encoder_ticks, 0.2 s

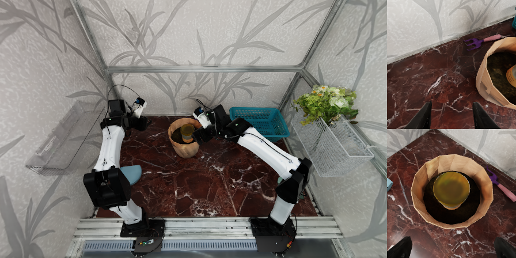R joints 43 104 107 -48 0 0, 366 29 279, 53 48 -70, 68 -74 0, 93. L joints 12 94 92 -43 29 26, 450 314 275, 70 -35 -62, -45 -90 1, 47. Camera -126 64 882, 64 0 -76, -1 -100 -1
2535,3230,3265,1504,2050,2046,93,2184,3122,3098,1554,2377,2339,47

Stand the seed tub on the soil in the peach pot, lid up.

done
